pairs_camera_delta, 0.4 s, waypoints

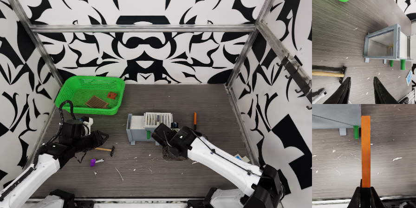R 75 213 759, 1 37 93, 100 2 -2, 13. L -243 160 822, 47 -1 89, 80 -43 -42, 34. Camera 884, 1 -62 -79

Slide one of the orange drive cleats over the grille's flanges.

R: position x=+0 y=-15 z=+10 rotation rx=+3.5 ry=-0.5 rz=-0.3 grip=-13 | L: position x=+0 y=+0 z=+0 rotation rx=-0.2 ry=+0.2 rz=+0.0 grip=+1
